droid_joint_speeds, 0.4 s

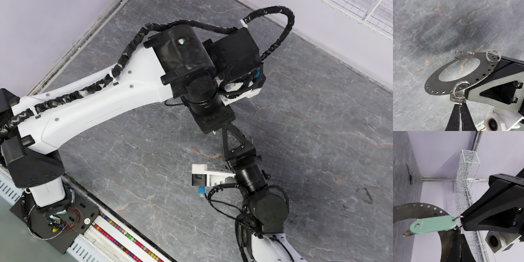R joints 39 120 45 87 -21 -89, 349 57 168, 48 85 19, -15 -13 98, 2. L joints -29 111 112 -80 10 -2, 344 87 189, 7 -23 -97, -47 -87 17, 2. Camera 169 7 769, 22 16 -96, 58 -81 0

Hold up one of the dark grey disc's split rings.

[-0.02, 0.00, 0.01, -0.01, -0.03, 0.01, 1.00, -0.01, 0.00, 0.00, 0.01, -0.02, -0.01, 1.00]
